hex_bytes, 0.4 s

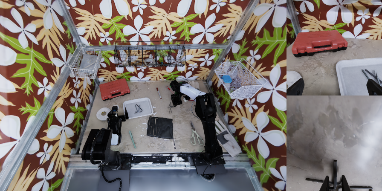R 260 866 558, 1 100 -2, 16 -2 -99, 16. L -196 767 454, -6 18 98, 100 -3 7, 94. Camera 892, -1 79 61, 100 2 0

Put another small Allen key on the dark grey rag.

80880D8537D58007FED34800800800800800800000
